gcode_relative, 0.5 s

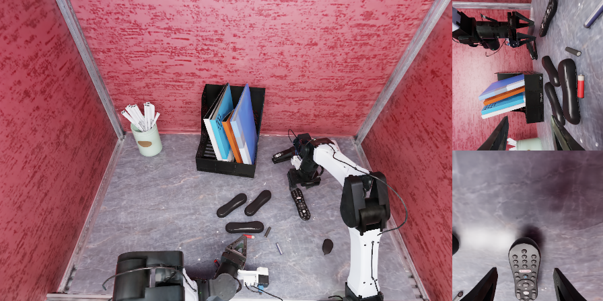R 421 -225 58, 0 1 -100, 13 -99 0, 63. L 178 16 113, 88 -46 -13, -11 6 -99, 50. Camera -111 81 910, 65 -1 -76, -1 -100 1

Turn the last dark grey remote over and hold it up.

T1 G91 G1 X-5.6 Y-0.5 Z-26.0 A0.4 B0.1 C0.8 S63.9
